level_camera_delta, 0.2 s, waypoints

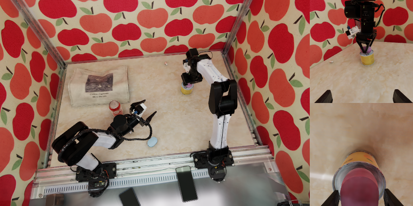R 189 891 619, -6 98 16, 96 1 29, 57. L -45 821 420, 72 3 69, 67 18 -72, 77. Camera 977, -2 88 48, 100 2 0

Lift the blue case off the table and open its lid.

R498494503501500501501 L500500500500500500501
